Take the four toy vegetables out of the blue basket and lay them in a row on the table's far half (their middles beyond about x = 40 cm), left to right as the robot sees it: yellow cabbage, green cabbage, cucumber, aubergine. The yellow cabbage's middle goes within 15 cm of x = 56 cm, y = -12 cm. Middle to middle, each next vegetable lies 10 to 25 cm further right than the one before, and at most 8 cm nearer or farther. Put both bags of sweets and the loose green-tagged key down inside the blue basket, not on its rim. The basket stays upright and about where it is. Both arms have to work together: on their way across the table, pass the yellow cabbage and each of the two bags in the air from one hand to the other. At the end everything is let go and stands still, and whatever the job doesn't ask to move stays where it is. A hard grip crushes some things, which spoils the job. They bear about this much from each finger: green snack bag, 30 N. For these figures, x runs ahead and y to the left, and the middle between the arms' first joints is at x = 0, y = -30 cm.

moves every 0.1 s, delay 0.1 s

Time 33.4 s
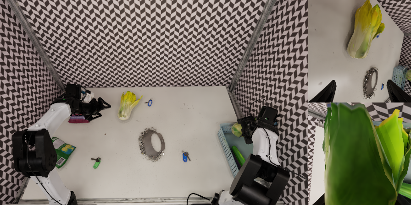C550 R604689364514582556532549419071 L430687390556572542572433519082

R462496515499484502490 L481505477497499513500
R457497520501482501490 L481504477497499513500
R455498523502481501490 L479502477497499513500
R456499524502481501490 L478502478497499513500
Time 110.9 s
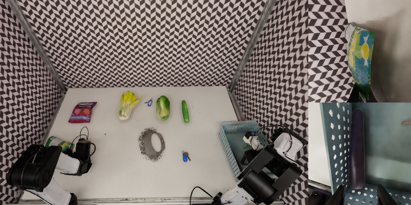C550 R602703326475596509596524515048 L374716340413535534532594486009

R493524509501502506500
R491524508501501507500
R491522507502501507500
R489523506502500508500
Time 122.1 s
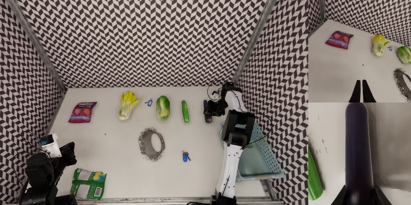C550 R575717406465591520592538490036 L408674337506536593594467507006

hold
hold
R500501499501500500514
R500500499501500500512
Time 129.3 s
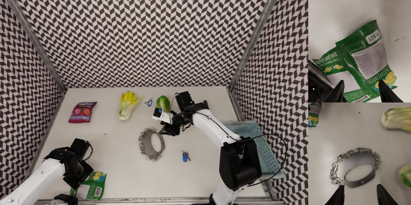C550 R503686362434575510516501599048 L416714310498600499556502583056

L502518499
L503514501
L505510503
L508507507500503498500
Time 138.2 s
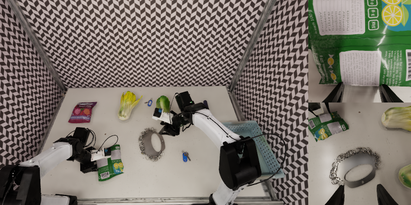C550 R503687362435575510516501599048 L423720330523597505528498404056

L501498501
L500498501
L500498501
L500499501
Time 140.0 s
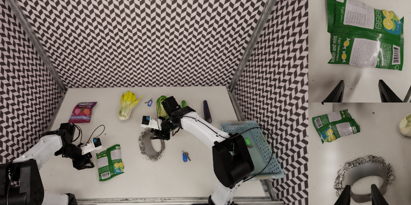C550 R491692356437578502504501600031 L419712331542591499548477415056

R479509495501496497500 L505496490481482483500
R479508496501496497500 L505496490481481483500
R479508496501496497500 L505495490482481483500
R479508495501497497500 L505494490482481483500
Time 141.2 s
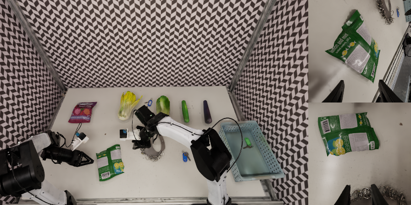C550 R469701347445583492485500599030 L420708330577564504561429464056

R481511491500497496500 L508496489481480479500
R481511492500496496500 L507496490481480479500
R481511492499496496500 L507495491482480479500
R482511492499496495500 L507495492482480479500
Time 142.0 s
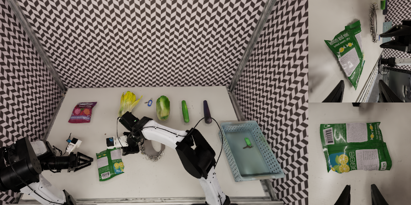C550 R456707342450586487475500597030 L421707329588541522543410499056

R495507496499499497500 L505499493490491489500
R498506495499499497500 L505502494492494491500
R498505497499499497500 L505506494493496493500
R496505498 L506509494494497494500
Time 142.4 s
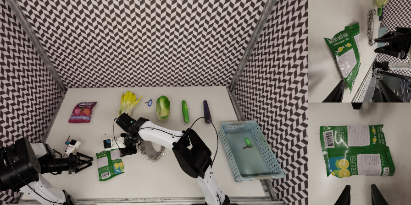C550 R454708340451586486473500596030 L422707329589538525538408504056

R495506497 L506510494494497494500
R496507496499499497500 L507510494494497495500
R498506496499499497500 L506508494494498495500
R499505498 L506505494494498495500
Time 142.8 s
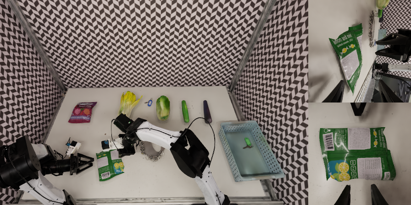C550 R452708340452586485472500596030 L422709329589537527537407506056

R502504499 L505503493494499495500
R502504500 L506502493494499495500
R502504500 L506501492494499495500
R502503500 L506501492494499495500
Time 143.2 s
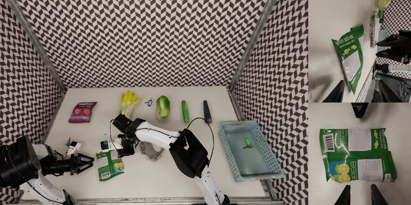C550 R452709339452587485471501596030 L422710330589536528536407506056

R502503500 L505501493495499496500
R502502500 L503500495496500497500
L502499497
L501498498
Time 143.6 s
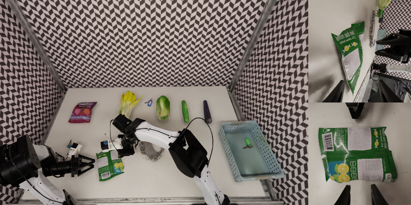C550 R452709340453587485471501596030 L423710328590535527533406510056

L500498499
hold
hold
hold
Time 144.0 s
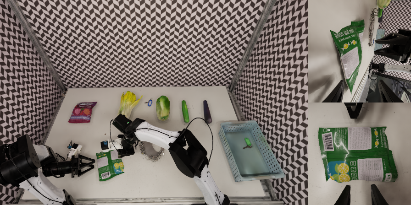C550 R452709340453587485471501596030 L424710328590534526532406512056

hold
hold
R498509498 L504501491
R496516497 L507501483501500501500
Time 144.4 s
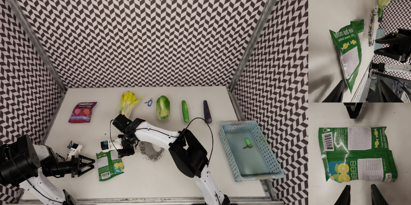C550 R452709340453587485471501596030 L424710327591534526532406512056

R496517497 L508502482
R497518496 L506502483503500502500
R498515496 L504502485503500503500
R499513496 L505503484503500504500
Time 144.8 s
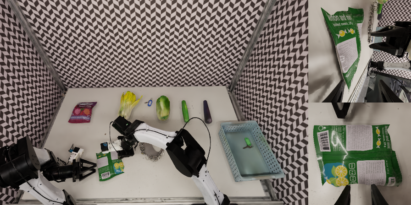C550 R451713339454587485471502596030 L427710322591532526530405513056

R499511496 L503503488503501504500
R499512496 L501507493503501504500
R500513496 L499510496502501504500
R500513496 L500512495501501504500
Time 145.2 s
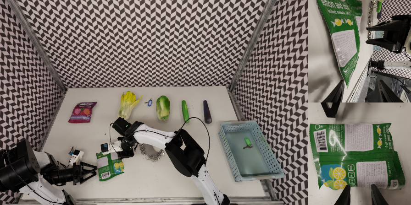C550 R451715339453587485471501596030 L428710319591532527530405511056

R501514496 L500513495501501503500
R500514497 L500514496
R501514497 L499514497
R501511496 L499511497500501503500
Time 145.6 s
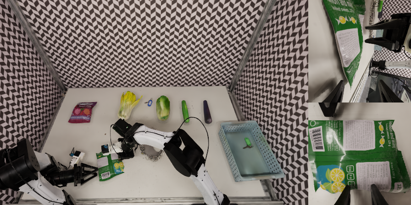C550 R451718339453587485471501596030 L429712319591532527530405511056

R501508496 L499509497501501503500
R502507496 L499507497
R502507495 L499506497
R502507495 L499506497
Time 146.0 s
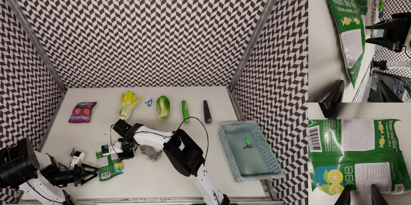C550 R450719340453587485471501596030 L429713319591533527531405510056

R502507495 L499505497
R503507495 L499505497
R503507495 L500503498
R504507496 L500503498
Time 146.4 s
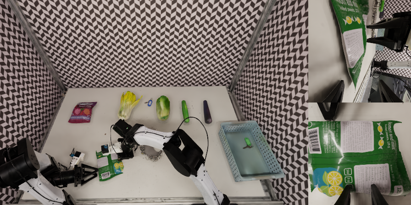C550 R450719340451586485472500596030 L428713319590533527532406510056

R505507496 L500503498
R505507495499500497500 L500503498
R505507496499500497500 L500503498
R505506496 L500503498
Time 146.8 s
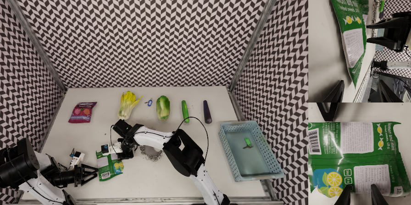C550 R449719340451586485472500596030 L429713319590533527531406510056

R505506496 L499503499
R505506496 L499502499
R505506496 L499502499
R505506496 L499502499
R505506496 L499502499
R505506497 L499502499
R505506496500500497500 L499502499
R505506496500500497500 L499502499
R505506496500500497500 L499502499
R505506496500500497500 L500502499
R505506497500500497500 L500502499
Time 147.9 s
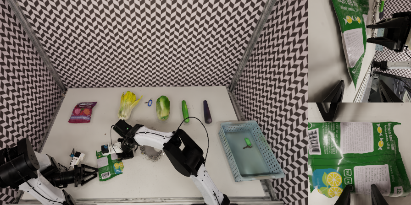C550 R449719340450586486472500596030 L429713319590533528531406510056

R505506497499500497500 L504502502
R505506496499500497500 L508501505
R505506496499500496500 L512501509
R505506497499500497500 L514501512
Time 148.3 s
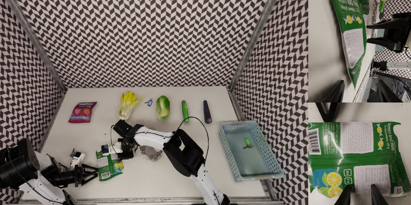C550 R449719340450586486472499596030 L429714319590533527531406511055

R505506496499500497500 L513501516
R505506496499500497500 L512501519
R505506497499500496500 L511501521
R505506496499500497500 L511501522
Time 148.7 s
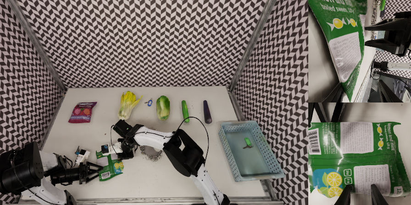C550 R449719340450586486472499596030 L434714321591534525532406510055

R505506496500500497500 L509501521
R505506496499500497500 L509501520
R505507496499500496500 L507501518
R505507496499500496500 L505501514
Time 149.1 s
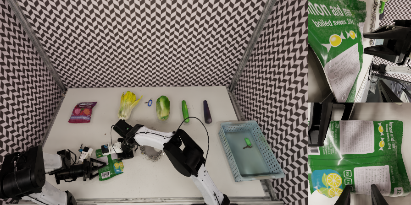C550 R449718340450586486472499596030 L437713325591533526530406513055

R505507496499500496500 L504501513502500502500
R505507496499500496500 L505502512502500503500
R505507496499499496500 L506502512502500503500
R505507496499499497500 L506501512502500503500
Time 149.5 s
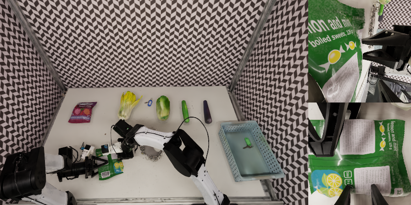C550 R449718340450586486472499596030 L439713328591532527530405512055

R504507496499499497500 L505501509
R505507496499500496500 L503502506
R505507496499500496500 L502502504
R505507496499499496500 L502502502
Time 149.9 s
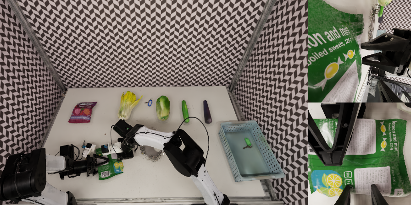C550 R449718340450586486472499596030 L439713330591533527530405512055

R505507496499499496500 L502502502
R505507496499499496500 L501502501
R505507496499499497500 L501502501
R505507496499500497500 L501502501
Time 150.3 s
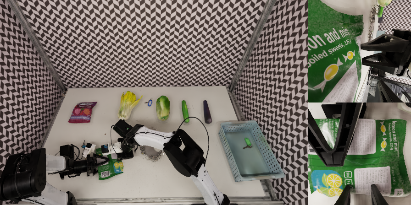C550 R449718340450586486472499596030 L439713331590532528530405512055

R504507496499500497500 L502502501
R505507496499499497500 L501502501
R505507496499499497500 L501502501
R505507496499499497500 L501502501
R505507496499500497500 L501502501
R505507496499500497500
R505507496499500497500
R504506496499499497500 L501502500500501502495
R503505497499499497500 L501502500500501502495
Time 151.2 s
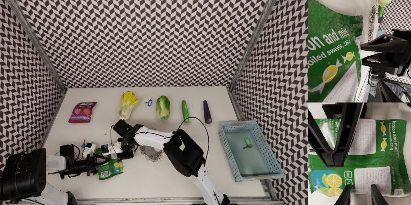C550 R449718340450586486472499596030 L440714331590533528531406512055

R503504498499499497500 L501502500500501502491
R502503499499499497500 L501501500501501500491
R501502500499499497500 L502500500501501500491
R501502501499500497500 L502498500501501498491
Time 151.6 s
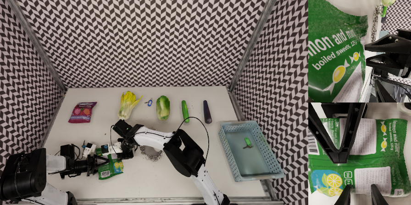C550 R449718340451586487472499596030 L439715331589536527534407512041

R503496502 L502497500501501498491
R505491502 L502496500501501497491
R508484503 L503495500501501496491
R510479505 L503494500501501495491
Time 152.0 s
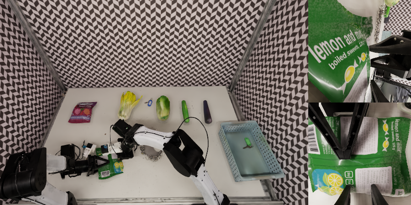C550 R450718339452587486472500596030 L439717331588539527537408512029

R510475506 L503493499501501495491
R508475506 L503493499501501495491
R506471506 L503494499501501496491
R504468508501500503500 L502496499500501497492
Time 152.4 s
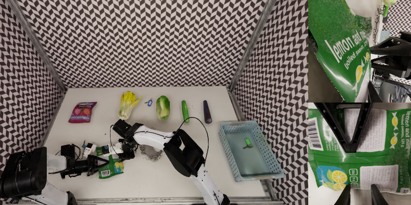C550 R452718338456588484471503596030 L439716331589536527535407511017

R503466510502500504500 L501499499500500499493
R501463512503500506500 L500500500499500500494
R497459515505500508500 L500501500499500500495
R495456517506500510500 L499502500499500501495
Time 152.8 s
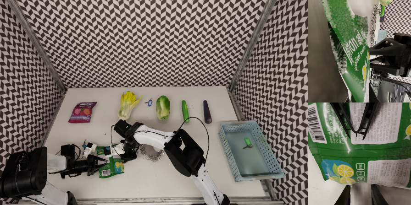C550 R456719336461590480472509596030 L440715331590534527533406510012

R493455517506500510500 L499502500
R491455517507500511500 L499502500499499501506
R490457517507500511500 L499502500
R490459516507500511500 L499503500
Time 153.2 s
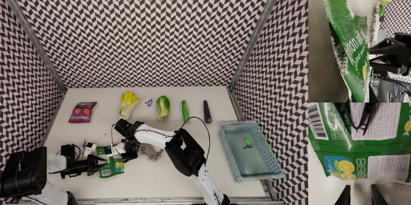C550 R457718337462590480472509596030 L440715331590534527532406509012

R490460516506500511500 L499503500
R490460516506500511500 L499503499
R490464514506500510500 L499503499
R492474508504499508500 L499503499
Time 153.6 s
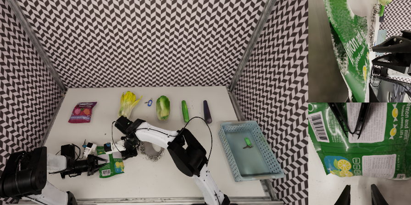C550 R456712340458589484472505596030 L440715331590533527532406510012

R495490501501499504500 L499503499
R497502498 L500503499
R499506498 L500503499
R499506498 L499502499
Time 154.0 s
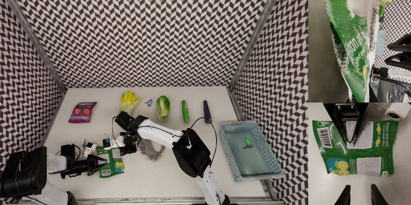C550 R455706341453587486472500596030 L440715331590533527532406510012

R500506499
R500506499
R500506499
R500506499
R500506500
R500506500
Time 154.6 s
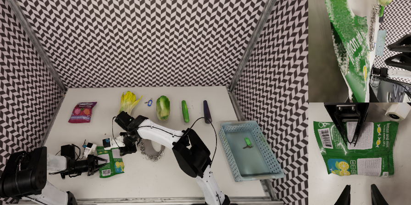C550 R455706341453587485471501596030 L440715331590533527532406510012

R500505500
R500502500
hold
hold
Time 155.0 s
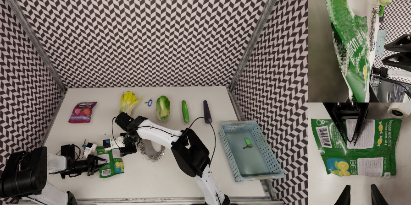C550 R455707341454587485471502596030 L440715331590533527532406510012

hold
R513492503500500500522 L499497499
R525485507500500500522 L498492499
R534480508500500500512 L497489499
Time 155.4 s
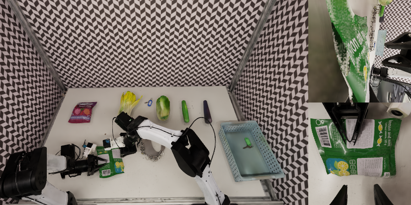C550 R455708341454587485471502596045 L440714331590534527533406510012

R542472508 L498484500
R543465504501500502500 L499481501
R539465501501500502500 L499479501501500497500
R532472497498507502500 L502473504502500495500
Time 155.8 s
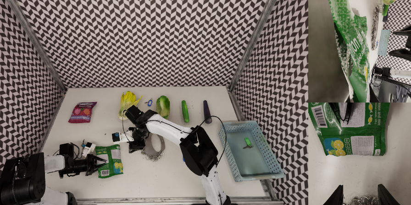C550 R466702347453587487475501597051 L439713330588540526538408513012

R525480495496514503500 L505467507503500494500
R521485493494520503500 L510462512505498492500
R517484496494524505500 L514459516506496490500
R514480502495527507500 L520460518507495488500
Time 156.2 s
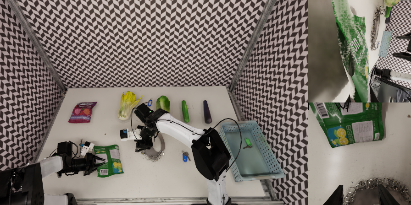C550 R474699345452587488487506599051 L439709330586544527541410517012

R514478505495528508500 L523464518506495487500
R514479505495529508500 L525467519506495487500
R514480505494529509500 L525465522508496488500
R514481504494529509500 L526463524510496488500
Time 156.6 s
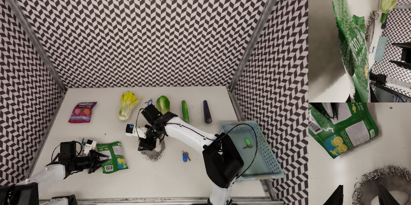C550 R479695345445584497512512599051 L444706333584543533537410523012

R514481505494529510500 L526461524511497489500
R514480506494528510500 L527461523512497489500
R514481506494528510500 L527460522512497489500
R515481507494528511500 L527461520512498489500
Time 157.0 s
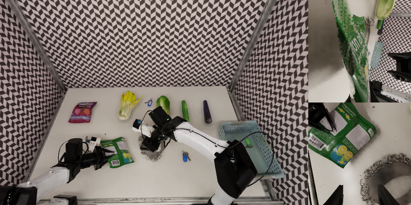C550 R483692345440580505536521591051 L451703338582541539533409526012

R516482506494528511500 L527462520512498490500
R516482506494528512500 L528462519512498490500
R516481507494528513500 L529460520512498490500
R516482508494527513500 L529457522513498489500
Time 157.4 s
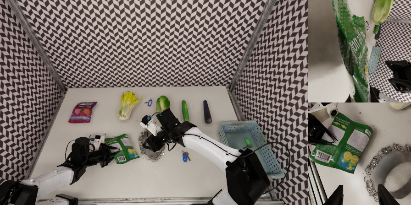C550 R488689345435575514555533577051 L457701341580541544531409529012

R516482509494527513500 L530453524514498489500
R516482509494527514500 L531450525515498489500
R517482508494527514500 L532448524515499488500
R517482508493526515500 L532449523515499488500
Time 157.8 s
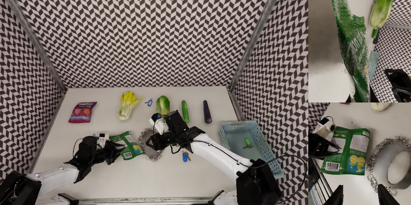C550 R492686345432569523567547558051 L463700345577541549529409531012

R517481508494526516500 L532450522514499488500
R517482508493526516500 L533450521514499488500
R518482507493525517500 L533449521514499487500
R518481509494525517500 L534449521514499487500
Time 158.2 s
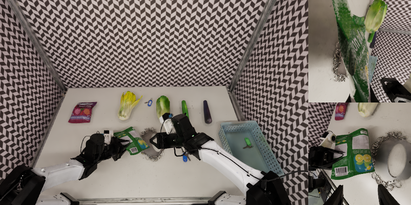C550 R497683345429563532571561536051 L469697350573540555527409531012

R518482509494524518500 L534449520514499487500
R518482508494524518500 L534448519514499486500
R518482508494523519500 L535447519514499486500
R518481507494523520500 L535447519513499486500
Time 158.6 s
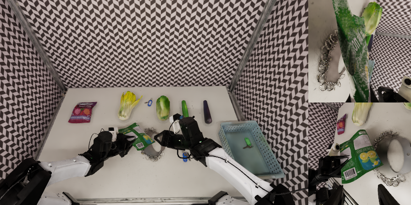C550 R502680346428556541566574514051 L475694354570539560525408531012

R519481508494522520500 L536447519513499486500
R519480507493522521500 L535447518512499485500
R519480508494521522500 L535449517512499486500
R518481506494520522500 L535450516511499486500
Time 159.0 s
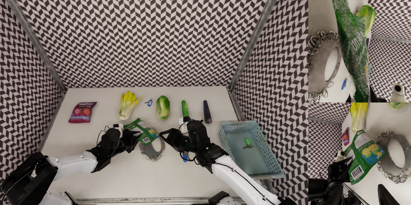C550 R506677346428548551552585493051 L482690359567536565521407530012

R518482506494519522500 L535451515511500486500
R513484505497514517500 L529454512510501486500
R513484505498513516500 L526458510510502487500
R512484505498511515500 L525459508509502487500
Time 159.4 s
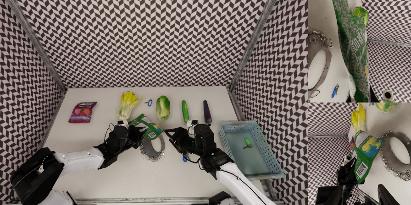C550 R511674347429540558534591478051 L488686363563533570518406529012

R512485504498511514500 L527459507509503487500
R510486503500509512500 L526459506509504487500
R508488502501508511500 L524459505509505488500
R509489502501508510500 L523461505509505488500
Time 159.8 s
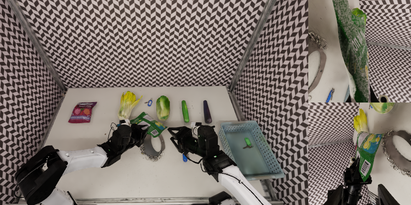C550 R513672347430536562522593471051 L490685365561532572516406529012

R510488503501508510500 L525461504509505488500
R511487503501508511500 L526461504509505488500
R509489503502507509500 L524462503509505488500
R506491502503505506500 L521463502509506488500
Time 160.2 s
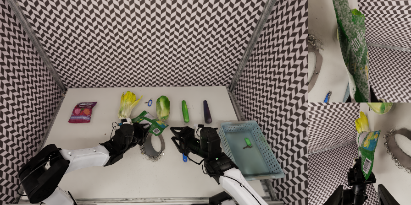C550 R515671348431532565512593466051 L492684367560532574515405528012

R504491502504503504500 L519464501508506488500
R504492502504503502500 L519464500508507488500
R504492502505502502500 L519464500508507488500
R504493502505502501500 L520463500509507488500
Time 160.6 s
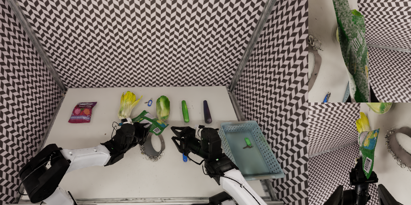C550 R515671348431531565508593465051 L492684367559532574515405528012

R504494502504502501500 L519465499508507489500
R503495501503502500500 L515471498508506490500
R502497501 L510478499506505492500
L505485500505503494500
